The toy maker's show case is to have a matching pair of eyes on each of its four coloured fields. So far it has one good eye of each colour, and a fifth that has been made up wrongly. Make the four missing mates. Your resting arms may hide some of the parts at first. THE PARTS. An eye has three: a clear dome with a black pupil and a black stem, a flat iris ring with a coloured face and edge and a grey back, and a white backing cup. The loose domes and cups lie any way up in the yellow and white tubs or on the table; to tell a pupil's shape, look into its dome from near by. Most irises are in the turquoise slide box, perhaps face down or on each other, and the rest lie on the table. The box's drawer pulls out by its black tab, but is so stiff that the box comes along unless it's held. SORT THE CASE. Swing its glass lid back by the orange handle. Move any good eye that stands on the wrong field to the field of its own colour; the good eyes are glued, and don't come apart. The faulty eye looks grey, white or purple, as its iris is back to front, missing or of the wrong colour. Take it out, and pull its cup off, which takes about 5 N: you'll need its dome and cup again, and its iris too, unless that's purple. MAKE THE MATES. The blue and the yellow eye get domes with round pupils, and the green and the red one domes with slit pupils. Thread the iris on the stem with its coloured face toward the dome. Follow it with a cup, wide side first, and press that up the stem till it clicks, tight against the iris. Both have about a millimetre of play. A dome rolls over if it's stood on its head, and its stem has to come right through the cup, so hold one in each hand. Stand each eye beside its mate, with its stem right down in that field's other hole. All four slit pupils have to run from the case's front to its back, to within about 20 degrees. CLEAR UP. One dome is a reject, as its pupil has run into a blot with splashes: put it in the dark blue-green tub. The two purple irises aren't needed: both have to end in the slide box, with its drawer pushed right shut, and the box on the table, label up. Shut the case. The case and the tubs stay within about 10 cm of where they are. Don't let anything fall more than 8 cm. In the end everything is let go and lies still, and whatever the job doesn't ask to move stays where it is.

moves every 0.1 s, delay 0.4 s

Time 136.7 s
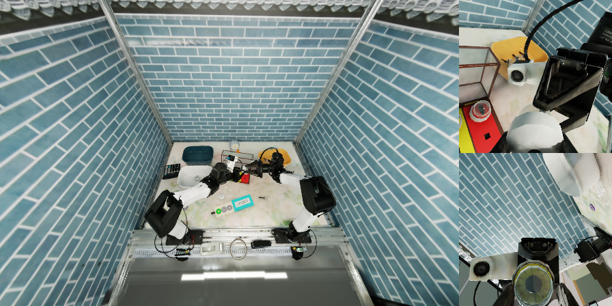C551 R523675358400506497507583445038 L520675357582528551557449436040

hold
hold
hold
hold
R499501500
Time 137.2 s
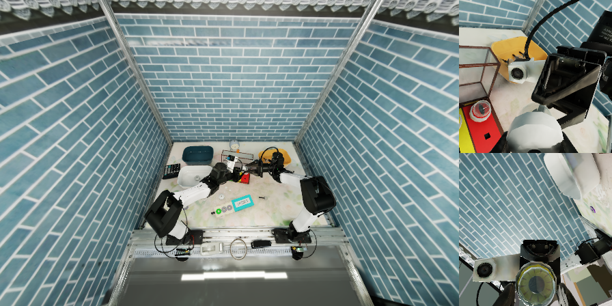C551 R524675359400506498506583445038 L520675357582528551557449436040

hold
R498501501
R498501501
R498500500
R498499500
R498498500
R499498500
R499498500
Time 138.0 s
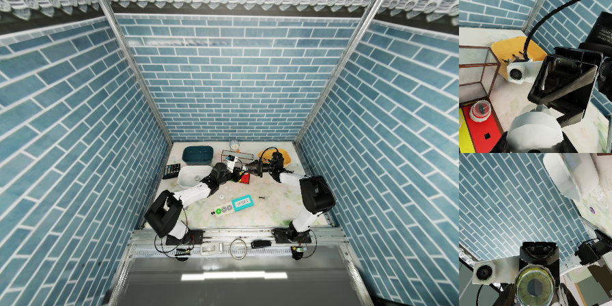C551 R524676360400506499506583444038 L520675357582528551557449436040

hold
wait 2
R499499499500500500492
R500500500499500500492
R500500499499500500484
R500500499500500500484
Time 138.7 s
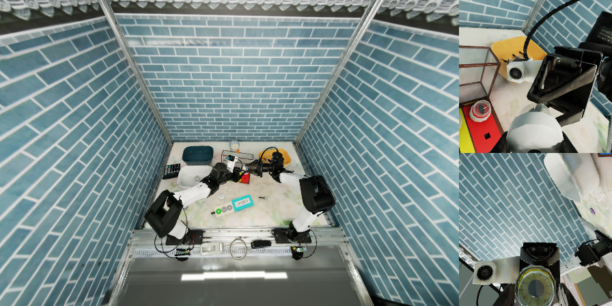C551 R524676360400506499506583445038 L520675357582528551557449436040

R500500499500500500484
R500500499500500500492
R500500499500500500492
R500500499500500500492
hold
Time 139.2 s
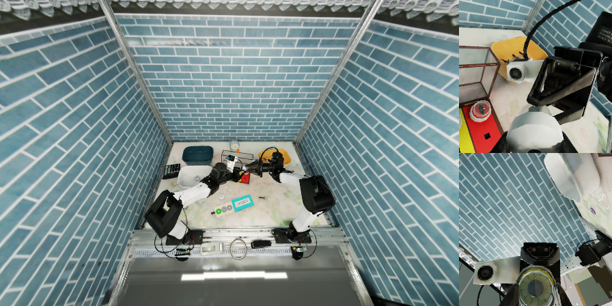C551 R524676360400506499506583445030 L520675357582528551557449436040

hold
hold
L500500500500500501516
L500500500500500501516
L500500500500500500513
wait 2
